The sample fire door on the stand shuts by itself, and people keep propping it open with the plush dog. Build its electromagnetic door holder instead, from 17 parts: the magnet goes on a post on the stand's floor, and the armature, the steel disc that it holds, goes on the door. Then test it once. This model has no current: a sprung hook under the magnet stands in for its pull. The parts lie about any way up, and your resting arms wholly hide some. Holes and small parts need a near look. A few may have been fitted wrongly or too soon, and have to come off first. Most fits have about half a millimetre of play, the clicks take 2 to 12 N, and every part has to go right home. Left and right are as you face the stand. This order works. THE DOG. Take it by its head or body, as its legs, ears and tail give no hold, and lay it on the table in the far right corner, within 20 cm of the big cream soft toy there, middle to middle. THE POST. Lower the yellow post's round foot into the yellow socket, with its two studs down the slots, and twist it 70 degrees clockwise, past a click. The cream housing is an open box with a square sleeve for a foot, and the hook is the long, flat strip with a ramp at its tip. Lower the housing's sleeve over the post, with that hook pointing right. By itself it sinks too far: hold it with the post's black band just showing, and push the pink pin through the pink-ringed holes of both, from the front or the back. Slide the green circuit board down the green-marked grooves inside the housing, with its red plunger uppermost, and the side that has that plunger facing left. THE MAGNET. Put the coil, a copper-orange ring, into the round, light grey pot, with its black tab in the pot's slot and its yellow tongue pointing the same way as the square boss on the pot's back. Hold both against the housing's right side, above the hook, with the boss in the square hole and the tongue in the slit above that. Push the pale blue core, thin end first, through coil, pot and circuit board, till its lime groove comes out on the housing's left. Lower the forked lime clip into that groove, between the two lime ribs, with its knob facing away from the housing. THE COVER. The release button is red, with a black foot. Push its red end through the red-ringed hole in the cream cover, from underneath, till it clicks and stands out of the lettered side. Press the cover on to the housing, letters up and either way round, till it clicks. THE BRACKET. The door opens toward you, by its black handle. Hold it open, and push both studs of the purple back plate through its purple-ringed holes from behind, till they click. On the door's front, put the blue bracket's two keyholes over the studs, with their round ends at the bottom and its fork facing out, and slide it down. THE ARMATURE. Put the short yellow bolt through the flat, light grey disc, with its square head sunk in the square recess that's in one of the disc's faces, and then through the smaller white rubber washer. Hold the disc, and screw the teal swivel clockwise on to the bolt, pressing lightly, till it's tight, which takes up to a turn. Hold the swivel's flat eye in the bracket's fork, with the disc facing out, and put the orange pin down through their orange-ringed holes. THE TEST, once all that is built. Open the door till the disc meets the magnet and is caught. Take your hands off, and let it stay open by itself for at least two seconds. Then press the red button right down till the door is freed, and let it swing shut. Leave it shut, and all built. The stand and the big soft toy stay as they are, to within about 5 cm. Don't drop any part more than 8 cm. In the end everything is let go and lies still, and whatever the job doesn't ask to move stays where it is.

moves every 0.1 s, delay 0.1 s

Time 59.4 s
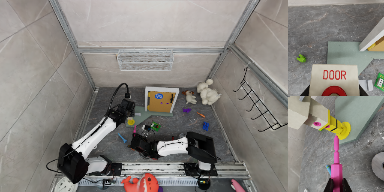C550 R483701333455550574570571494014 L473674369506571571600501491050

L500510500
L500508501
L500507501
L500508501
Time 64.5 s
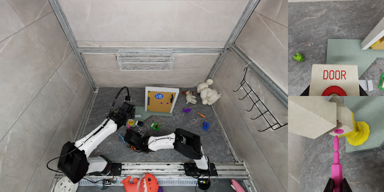C550 R471705343455549574570571495014 L473680369505570571600501492050

R504502504
R504502503
R504502503
R504502503
R504502503
R504502503
R504502502
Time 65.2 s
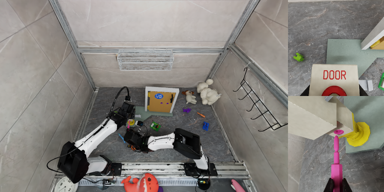C550 R471705343455549575570571495014 L473680369505570571600501492050

R503501501
R502501500
hold
hold
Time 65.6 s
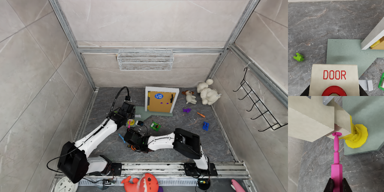C550 R471705344457549575571570495014 L473680369505570571600501492050

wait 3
R500500501
R500500502
R500500503
R500500504
R500500505
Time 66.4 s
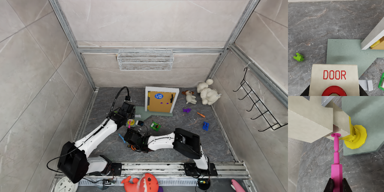C550 R472705344457550576572570495014 L473680369505570571600501492050

R499500504
R498500504
R498499505
R499499506
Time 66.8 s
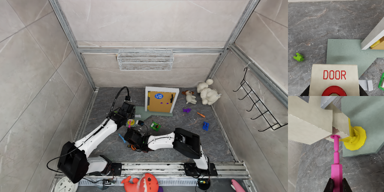C550 R472706345458550576572569495014 L473680369505570571600501492050

R499499507
R499499506
R499499505
R499499504
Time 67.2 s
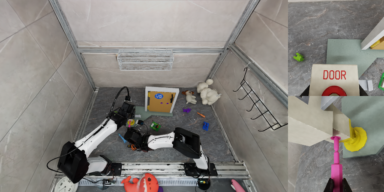C550 R472706346457550575572569495014 L473680369505570571600501492050

R499499504
R499499504
R500499503
hold
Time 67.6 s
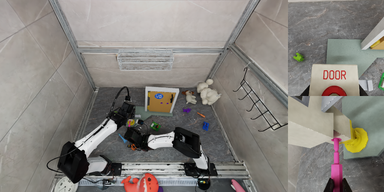C550 R472705347457550575572570495014 L473680369505570571600501492050

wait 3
R500500505
R501500511
R501499516
R502500517
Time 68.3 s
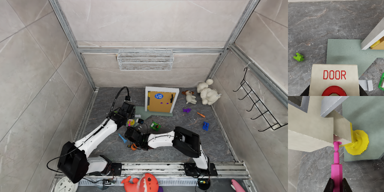C550 R472705348457550575571570495014 L473680369505570571600501492050

R502500520
R502499521
R502499523
R502499526
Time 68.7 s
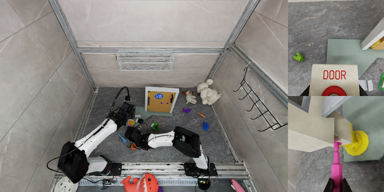C550 R472705348457550575572569496014 L473680369505570571600501492050

R502499528
R502499529500502502490
R502499527500502502490
R501500517
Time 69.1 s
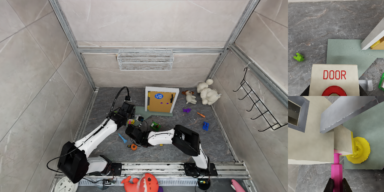C550 R472705354457550575572569495014 L473680369505570571600501492050

R501500508
R501500504
R501500503
R501500503
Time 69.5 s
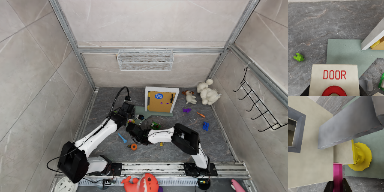C550 R472705356457550575571570494014 L473680369505570571600501492050

R501500503
R501500503
R501500503
R501500503
R501500503
R501500501 L500500500500500500516
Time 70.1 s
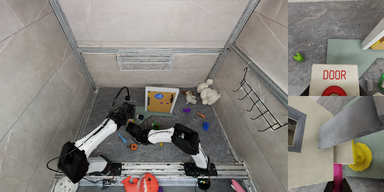C550 R472705356457550575571570495014 L473680369505570571600501492050

R501501500 L500500500500500500516
L500500500500500500515
hold
hold
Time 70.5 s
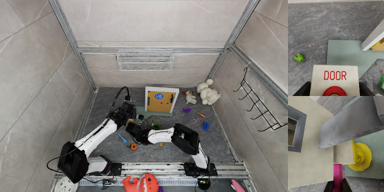C550 R472705356457550575571570495014 L473680369505570572600501492064

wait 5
L501499499
L501496498
L502492498499502500500
L502491497
L502490496
L502491494497502501500
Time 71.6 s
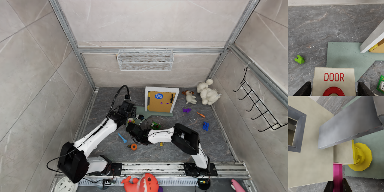C550 R472705356457550575571570495014 L473676370505569572600500492064

L501492494497502501500
L500494494497502501500
L500499494497501501500
L500502494497502501500
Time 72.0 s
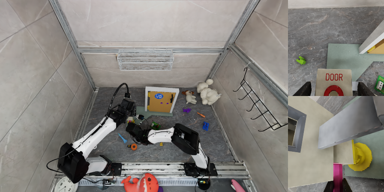C550 R472705356457550575571570495014 L473673370505569572600500492064

L501502495
L501502496
L502501496
L501501496
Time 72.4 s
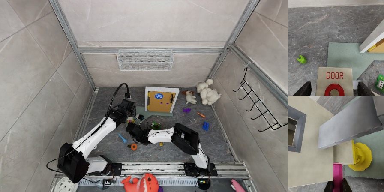C550 R472705356457550575571570495014 L473673369505570572600501492064

L501501497
L501500498
L501500498
hold
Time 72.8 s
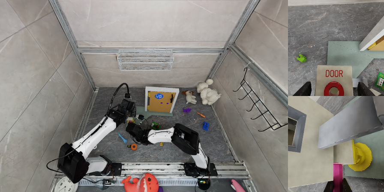C550 R472705356457550575571570495014 L473674368506571570600501491064

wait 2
L499498500
L498497500
L498498500
hold
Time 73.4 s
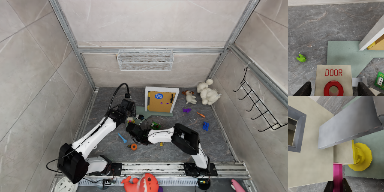C550 R472705356457550575571570495014 L473674368506571570600501490064

hold
hold
L500499501500499500460
L500499501500499500460
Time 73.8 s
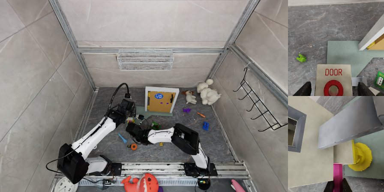C550 R472705356457550575571570495014 L473673368506571570600501490057

L500499501500499500460
L500499501500499500460
L500499501500499500460
hold
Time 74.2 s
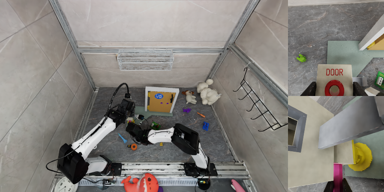C550 R472705356457550575571570495014 L473673368506571570600501490049

hold
hold
hold
R501502500500500499490 L500496503502499499490
